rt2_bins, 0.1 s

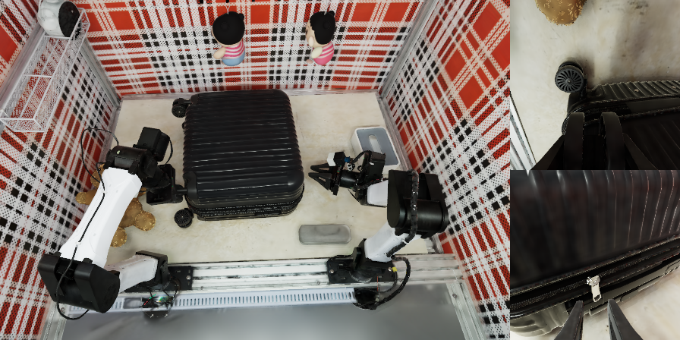R 298 -188 109, 38 91 -15, 92 -39 -2, 25. L 205 249 183, 17 -8 -98, 98 8 16, 45. Camera -166 17 930, 50 -1 -86, -4 -100 -1

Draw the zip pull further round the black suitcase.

0 129 131 127 128 128 128 194 128 128 128 128 128 128 255
